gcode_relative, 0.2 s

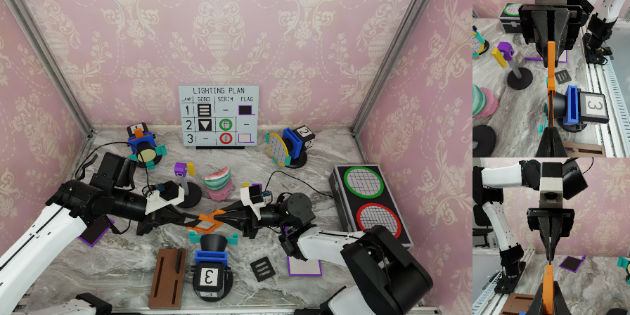R 199 -6 258, -6 99 12, 100 6 1, 8. L 194 89 254, 5 -81 -58, -100 -6 1, 2. Camera -127 -39 879, 63 -1 -77, -1 -100 1

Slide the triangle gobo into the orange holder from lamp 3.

T1 G91 G1 X0.0 Y0.0 Z0.0 A0.0 B0.0 C0.0 S0.0
T2 G91 G1 X-0.7 Y-3.9 Z-2.0 A0.0 B-0.1 C-0.4 S0.0
